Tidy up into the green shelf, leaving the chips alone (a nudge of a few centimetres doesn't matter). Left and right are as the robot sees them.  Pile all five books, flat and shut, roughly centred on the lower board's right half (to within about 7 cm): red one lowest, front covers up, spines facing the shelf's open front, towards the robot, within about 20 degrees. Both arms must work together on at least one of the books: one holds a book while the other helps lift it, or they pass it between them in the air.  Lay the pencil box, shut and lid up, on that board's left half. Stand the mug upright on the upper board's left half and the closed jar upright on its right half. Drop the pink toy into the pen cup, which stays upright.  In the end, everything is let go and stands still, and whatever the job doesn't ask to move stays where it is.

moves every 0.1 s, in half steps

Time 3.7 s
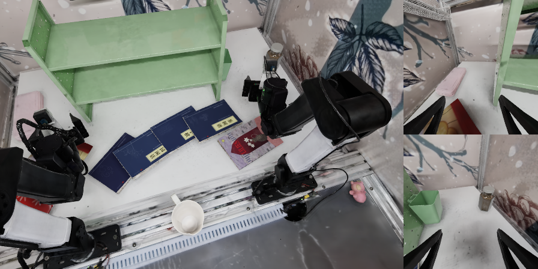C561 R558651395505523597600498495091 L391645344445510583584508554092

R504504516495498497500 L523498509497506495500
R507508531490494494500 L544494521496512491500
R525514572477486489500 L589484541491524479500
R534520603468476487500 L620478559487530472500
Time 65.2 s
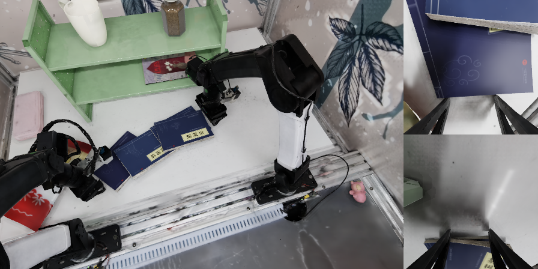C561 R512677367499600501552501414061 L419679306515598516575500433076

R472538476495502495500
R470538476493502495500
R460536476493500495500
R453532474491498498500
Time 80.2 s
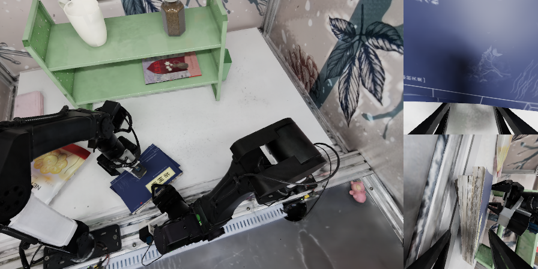C561 R471672297437547561465412532061 L443679320510599493440501420068

L551494443484504485500
L549494444486504485500
L546494449486502485500
L540496452487502487500
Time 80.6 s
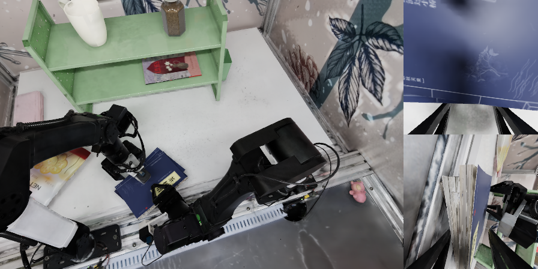C561 R471672297437547561465412532061 L447679316512599492439501421068

L532496460487502487500
L527496465489502488500
L523494468489502488500
L523496468489502488500
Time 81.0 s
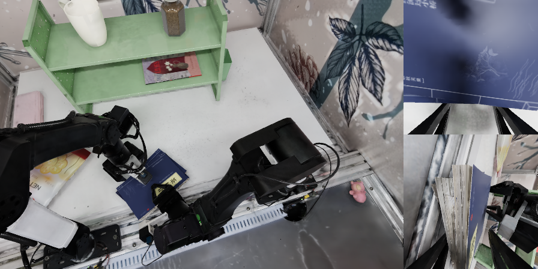C561 R471672297437547561465412532061 L448679315512599491439500421068

L522494470489502488500
L522494470489502488500
L522494470489502488500
L520496473489502488500
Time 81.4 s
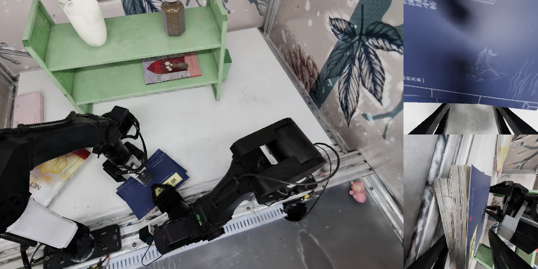C561 R471672297437547561465412531061 L448679315513599491439500420068

L520496473490504490500
R502494498503500503500 L520496473490504490500
R502488498508500506500 L520496473490502490500
R503482497510500510494 L520496473490502490500
R504476499513500513494 L520496473490504490500
R506472499517500519492 L520496473490504490500
R504466499519502522500 L520494473490504490500
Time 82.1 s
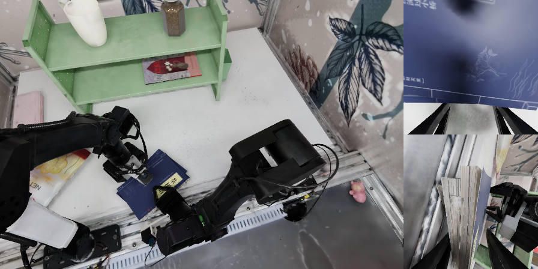C561 R472672296435545561465411528053 L448679315513599491439500420068

R502464502522504526493 L519496473490504490500
R500460502521506528500 L517496476490504490500
R501460504518506527500 L517496476491504490500
R499460504514506526500 L517496476491502490500
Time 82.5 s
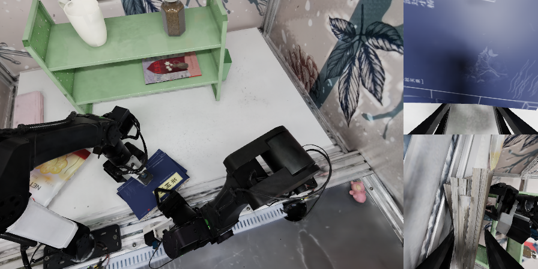C561 R473672295431536563470407520048 L448679315513599491440500420068

R497462505511508520500 L517496476491502490500
R497462507508508519500 L517496476490502490500
R499466504506508517486 L517496476490504490500
R499468504504508518486 L517496478490504490500
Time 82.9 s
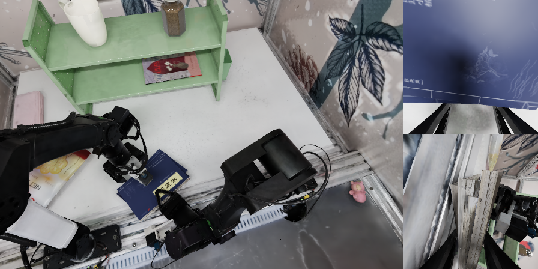C561 R473672295430533563470406516038 L448679314513599491440500420068

R499468504502510520480 L516496478490504490500
R498466502503510522487 L516496478492504492500
R497466503503510522468 L505484485492494492500
R497468505502508518468 L496474493492484492500
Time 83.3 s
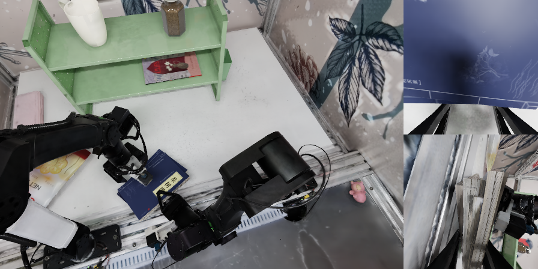C561 R473672294430530564473405516031 L448679314514599490440500420068

R497456505504508518469 L473446500492462492500
R500442502506508519490 L453420511494444491500
R502414502510508524490 L434392515499432494500
R505386503515508529490 L420378520504428499500
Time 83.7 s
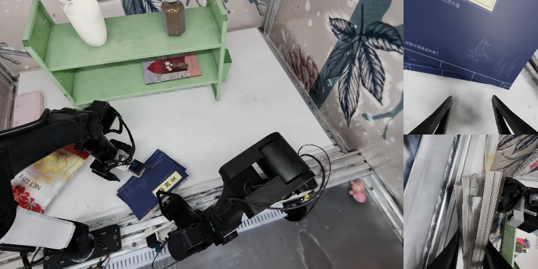C561 R473670294429528564473404512030 L442668314522597490463499407068

R499368513514504534490 L425378521512432497500
R490358521510502537490 L431382522515436493500
R474366539501498539490 L459396546532450480500
R459372552491492541490 L482406574549462470500
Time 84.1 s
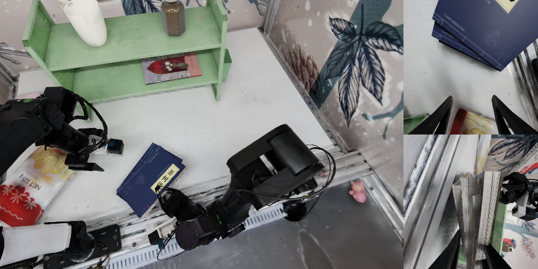C561 R473662298425522562473404502028 L433652316531595506493508401068

R444386570482484539490 L516410605576482456500
R437398576479474535490 L537404635601498448500
R441400573477464536490 L548384631617516447505
R447398565476456540490 L552358621630528448505
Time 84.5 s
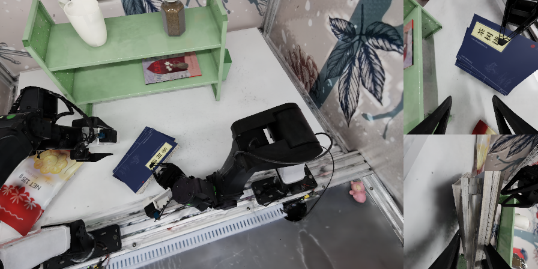C561 R468661315422529555470405507028 L440643328555575538503543410071

R461386554479450544490 L547330590638540456500
R469372544482446549490 L543316556641548464500
R481356535488442554490 L535330519632550478500
R490346529492442557490 L531350493621548489500
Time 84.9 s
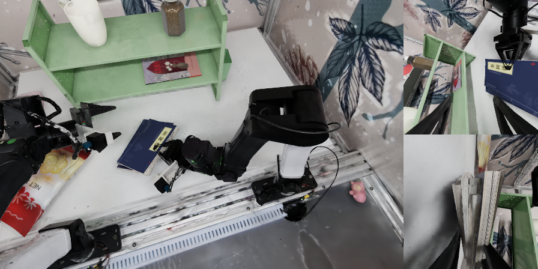C561 R469661328414535536469406516028 L449626333578533554503583445073

R506340519499440560490 L527382482603542495500
R519334512506438560490 L522408479590534500500
R536332498511436559490 L515438486572524502500
R547330489518436560490 L513456493558516503500
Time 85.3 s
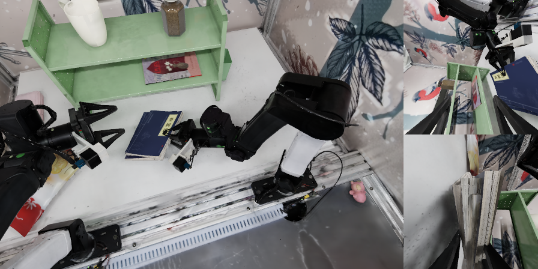C561 R477655337406529517474406521028 L454618328589512544500597474073

R556336475523436556490 L512472499546510504500
R562348465528436553490 L513486503538506504500
R564366457531440546490 L512498508531504503500
R565380450532444542490 L510502510529502502500
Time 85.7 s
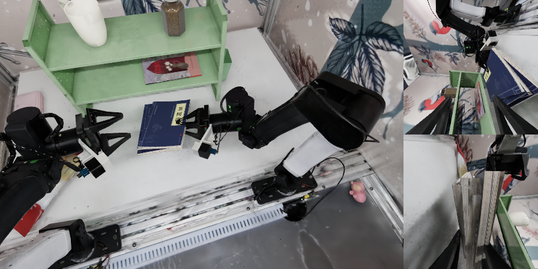C561 R488644339401516498484403518028 L457622325593507537500598483073

R550396450533452536490 L511500512529500502500
R538408452532460532490 L511500512529500502500
R522422460529470528490 L511498514531500501500
R511434469526478525490 L509498514531500501500
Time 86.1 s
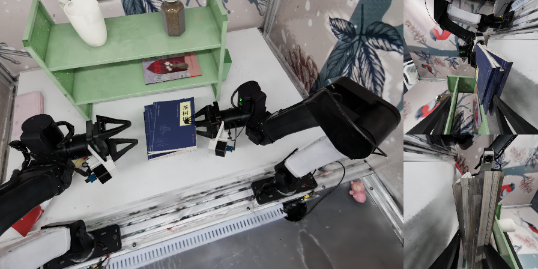C561 R493639335402509485489402514028 L461628323595505531500599485073

R505440478526484523490 L511500514531500501500
R503438485526490523490 L511498514531498501500
R502438489526492523490 L508492517531496501500
R500438492526494523490 L504488518529494500500
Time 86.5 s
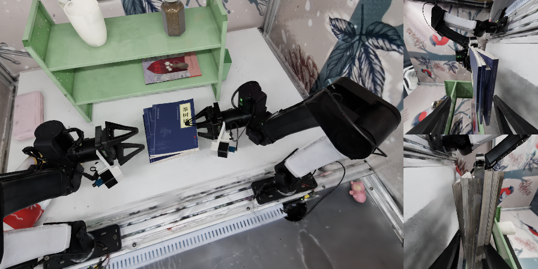C561 R494638334402508481490401513028 L464633322597503526500599488073

R500442492525494521490 L497478521527492500500
R501450496520496518490 L495472522525490501500
R500464498515498513490 L493470522523488501500
R497478505510500508490 L493472522519488502500
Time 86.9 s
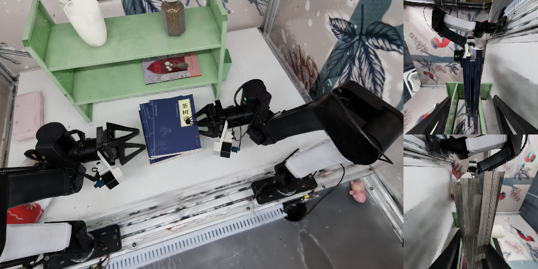C561 R494632332402503478496400505028 L465633322597502524500600492073

R495486507505502505490 L491474523516488500500
R496492509 L491474523516488500500
R496494509 L491476525516488500500
R497498507 L492482520513490501500
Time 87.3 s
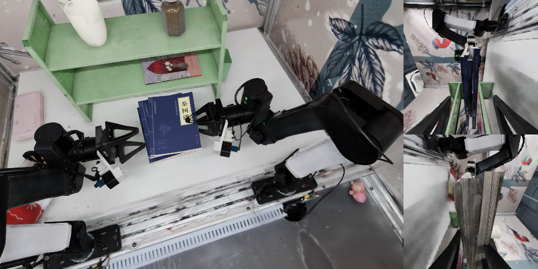C561 R494631332402501478499400502028 L464631322597501526500600496073

R497502507 L496486517508492500500
R499504504 L496490511504494501500
R499504504 L497496507
R499504504
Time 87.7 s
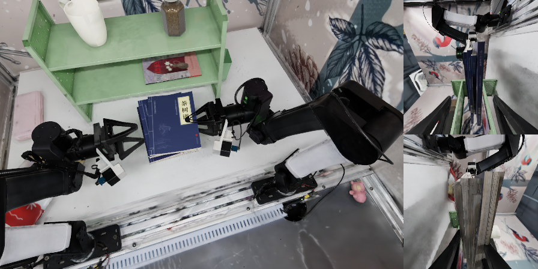C561 R494630332402501478499400502028 L464629324596500529500600500073

R498504502
R498504502 L500506500
R498504502 L500504500
R500504502
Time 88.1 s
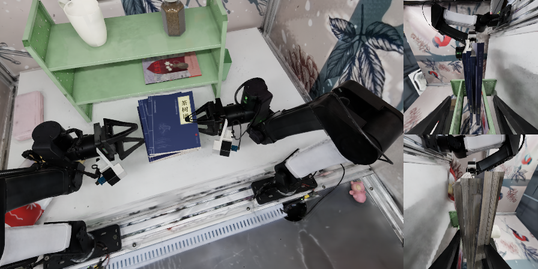C561 R494630333402501479499400502028 L464630324596501529500600499073

R500504500
hold
hold
hold
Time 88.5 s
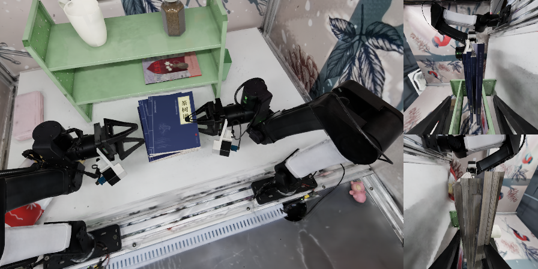C561 R494631333402501479498400503028 L464630324596501529500600499073

hold
hold
L502502510502504500500
L505502521502506500500
L524504532502508500500
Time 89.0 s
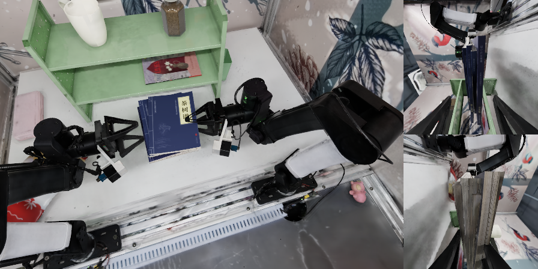C561 R494631333402501479498400503028 L464630327596501529500600499073

L542504533502508498500
L561502525502508498500
L566502522
L558498520
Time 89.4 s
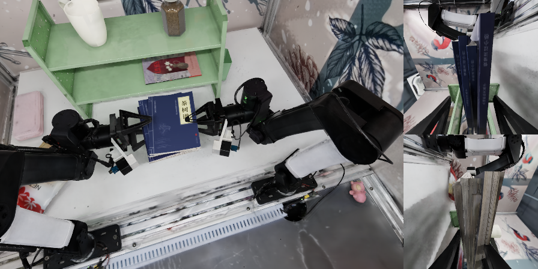C561 R494631333402501479498400503028 L473630330597500523500600500073

L548500520
L526504517498494500460
L513506511498494500460
L504506507498496500460
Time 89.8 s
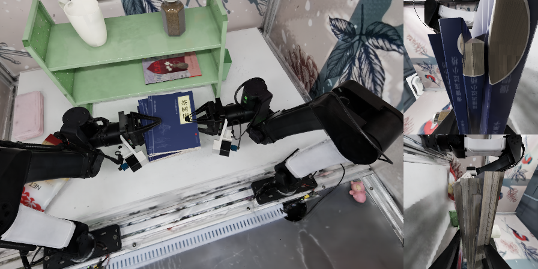C561 R494630333402501479499400502028 L477630332597500524500600499031

R500504500 L503502503500498500467
R500506498 L504500501502498500472
R500506498 L504500501502498500472
R500506500 L504500501502498500472
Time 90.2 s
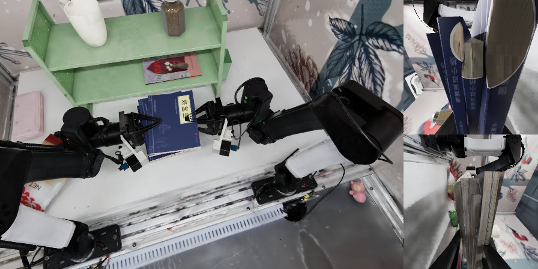C561 R494630333402501479499400502028 L477630332597501524500600499029

R500506500498500498538
R500506500498500498538
R500506500498502498532
R500512500495502495500 L499490496506502499490
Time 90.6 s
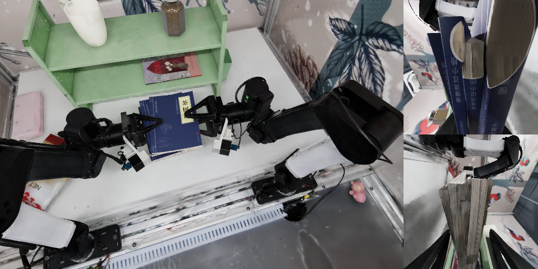C561 R494629333402499479501400499065 L478632333596502527499600496028

R500514500492500494500 L499486494508504498490
R502514498492500494500 L499486494508504498490
R502512498495500495500 L499486496508502498490
R513508501 L499488496508502498490
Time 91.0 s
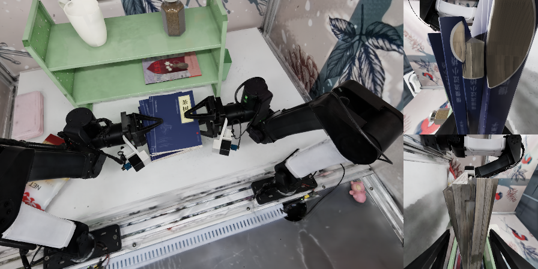C561 R494630333402501480499400502065 L478632333596501527499600497028

R525506502 L499490496506502499490
R551504507 L484490493
R571502504 L471490490
R567504497500494500500 L458488487
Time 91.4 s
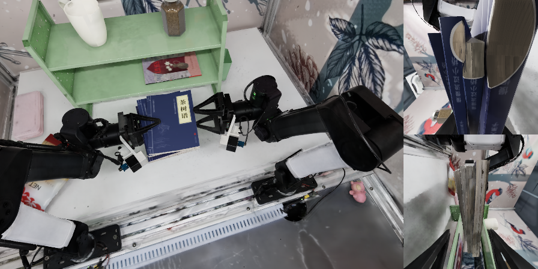C561 R501630338401501485499400502065 L475631333597500526500600500028

R552504486500488500500 L452484488
R526506496485494495500 L462486488
R509504510473502492500 L471492490496504499490
R497504548445522482500 L484498500492500500490
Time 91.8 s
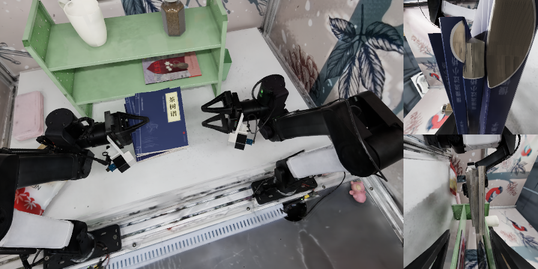C561 R505630339401502485497400509065 L469628332597499526500600503028

R490500584424540474500 L490498509490496500490
R497506605406556464495 L502496536492482500490
R508520609390566459495 L514494562491472498490
R529540590383574455493 L528494596491454498490
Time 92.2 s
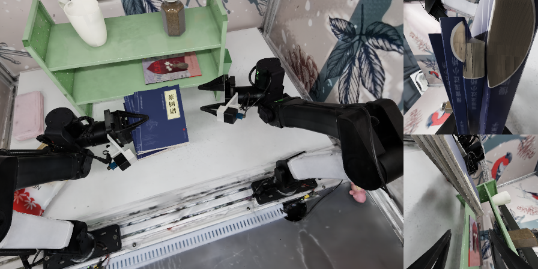C561 R503627354401514507491412547060 L470627334595499531500600503028

R545554572378578452500 L537494619491442498490
R566558545382580451495 L536500629489432498490
R581558525384582449500 L528504633489424498490
R602554489390584447500 L521502627492420500490
